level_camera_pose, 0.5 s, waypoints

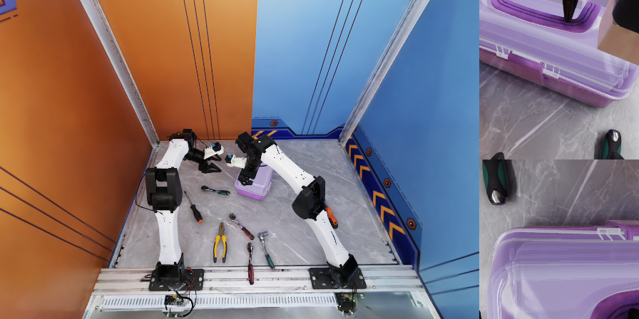R 31 739 540, -17 97 17, 33 -10 94, 93. L -103 724 590, 79 62 5, 6 0 -100, 66. Camera 873, 0 76 65, 100 1 0
R508685385483597517533490594093 L474681397579562505506500400066

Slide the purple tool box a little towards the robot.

R510686383488599510534495594083 L474681398579562505506500400065
